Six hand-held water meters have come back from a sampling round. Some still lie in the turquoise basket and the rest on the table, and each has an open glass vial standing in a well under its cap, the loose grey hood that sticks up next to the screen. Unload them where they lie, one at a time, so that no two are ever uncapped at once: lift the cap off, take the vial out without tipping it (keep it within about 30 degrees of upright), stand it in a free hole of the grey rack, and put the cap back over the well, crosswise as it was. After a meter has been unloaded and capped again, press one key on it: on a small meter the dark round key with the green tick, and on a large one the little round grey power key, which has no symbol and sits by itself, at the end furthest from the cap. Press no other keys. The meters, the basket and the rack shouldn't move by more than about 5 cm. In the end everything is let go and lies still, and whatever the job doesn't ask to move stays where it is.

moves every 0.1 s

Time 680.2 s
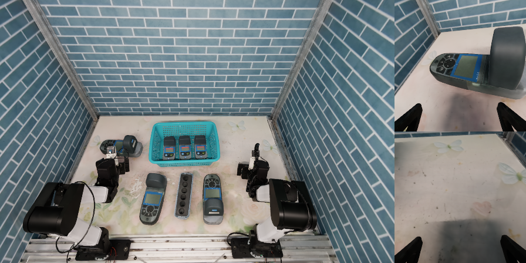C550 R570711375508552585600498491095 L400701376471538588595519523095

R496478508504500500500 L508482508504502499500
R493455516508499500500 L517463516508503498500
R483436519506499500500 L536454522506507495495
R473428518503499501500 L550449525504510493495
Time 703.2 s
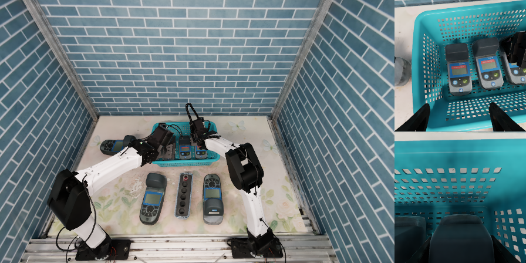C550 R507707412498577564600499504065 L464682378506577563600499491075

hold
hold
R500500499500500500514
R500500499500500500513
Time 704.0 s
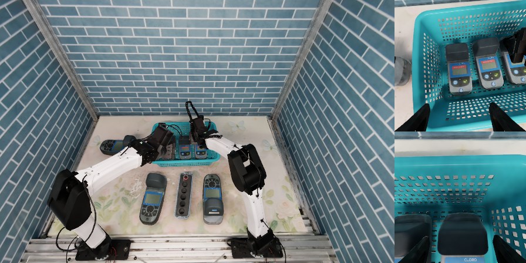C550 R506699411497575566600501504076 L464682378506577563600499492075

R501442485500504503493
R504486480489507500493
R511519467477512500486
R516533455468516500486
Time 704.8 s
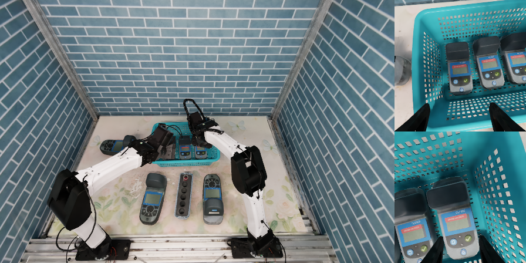C550 R510698396505591542598503481041 L464683378506577563600499492075

R510529478487505501486 L500498501
R507524484490503500486 L500498500
R504514490493501500486 L500498500
R502507494496501501486
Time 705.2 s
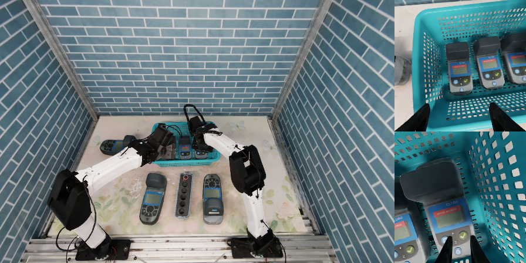C550 R511704393507593536598501478019 L464683378506577563600499492075

R503504495496500501487
R503503495496500501490
R503502495497500501493
R503502495497500501495
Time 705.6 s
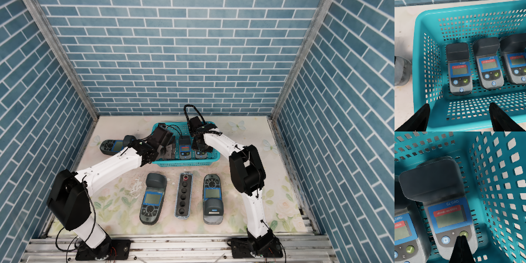C550 R511704392506593535598502478000 L464683378506577563600499492075

R503502495497500500500
R503501497
R503500497
R503499498
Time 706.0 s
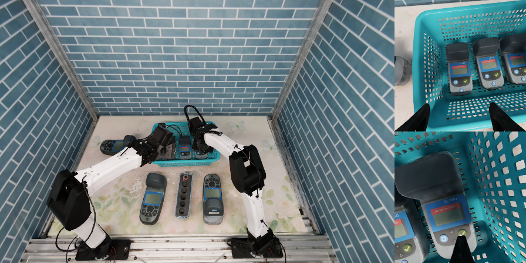C550 R511705391506594533598501478000 L464683378506577564600499492075

R502499499
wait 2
R500498501
R499498501
R499498501
R499498501
R499498501
R499498502
R499498502
R499502502500500500500
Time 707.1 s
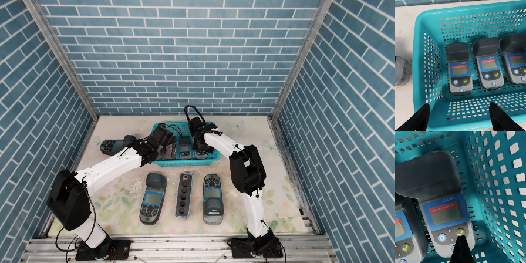C550 R511705391506594533598501478000 L464683378506577564600499492075

R499507502498500500500
R499511501
R499514501497500499500
R500515500497500499500
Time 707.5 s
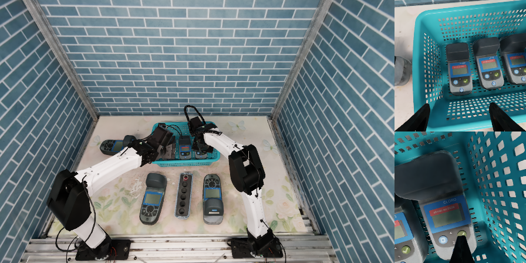C550 R511706392506595532598501478000 L464683378506577564600499492075

R500514500497500499500
R500512500
R500511499
R500510499
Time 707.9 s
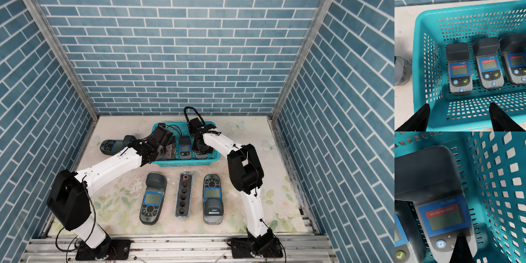C550 R511708392507595531598500478000 L464683378506577564600499492075

R500509500
R500509500
R500509499
R500509499
R500509499
R500509499
R500508499
R500505499
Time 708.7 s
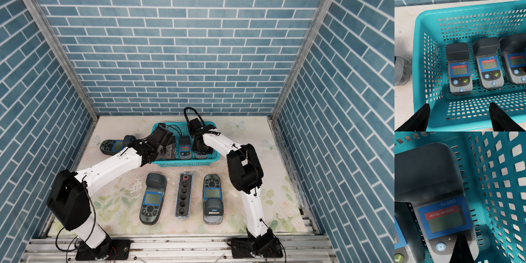C550 R511709392507595530598500478000 L464683378506577564600499492075

R501504499
R501504499
R500504499
R500504499
R500504499
R500504499
R500504499
R500504499
R500504499
R500503499
R498472504504500502500
R496440509509500505500
R496434501511498503514
R498432492512495501508
R498432479518489498519
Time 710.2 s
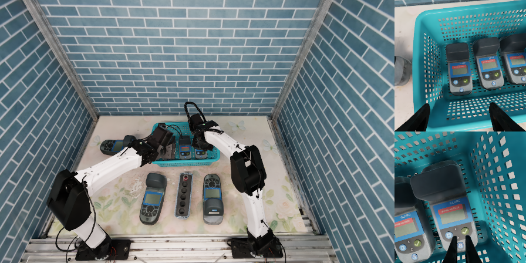C550 R511699392504593536598503480012 L464683378506577564600499492075

R497432475525483496512
R491426475533479496524 L501503507500499500500
R486416483540477499516 L501507514500498500500
R485428492542478501516 L502517530500496500500
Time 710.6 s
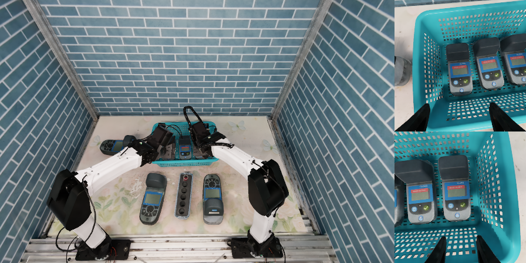C550 R510687379497584555600502502039 L464683379506577563600499492075

R485445497541479503508 L503528546500493500500
R486468502533484503506 L504531552500493500500
R485479507527487503500 L505529550501493499500
R484478512522492504500 L504518540502495499500
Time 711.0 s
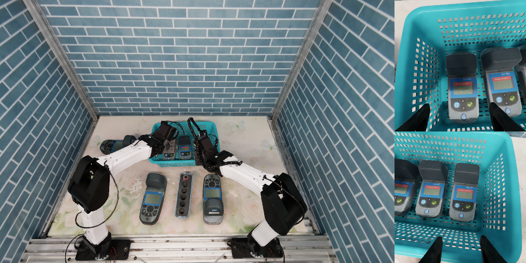C550 R509689376488571569598498519046 L464694392500579562600501499075

R485474511519494505500 L504511533503496498500
R487467511516496506500 L503507524503497499500
R489466509514498505500 L502507518502497499500
R491466507512499505500 L502506513
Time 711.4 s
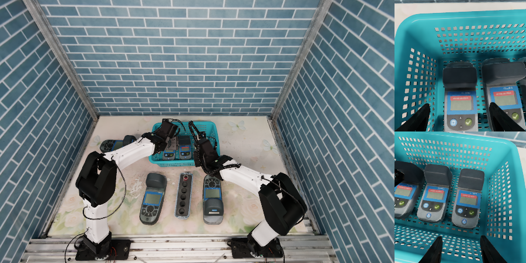C550 R507689377484566573597498523046 L465696397500578563600499501075

R492468505510499505500 L501504511
R494471504509500504500 L500503510
R494471503509500504500 L500502509
R495473503508500503500 L499503509
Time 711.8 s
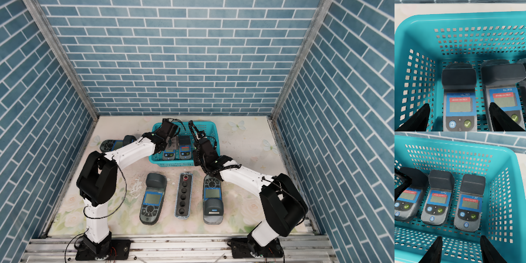C550 R506686377482563576597499524046 L465696398500578563600499501075

R497478503506500503500 L500504508
R499487503504501502500 L499504507
R499494503 L499503504
R499497502 L499500502
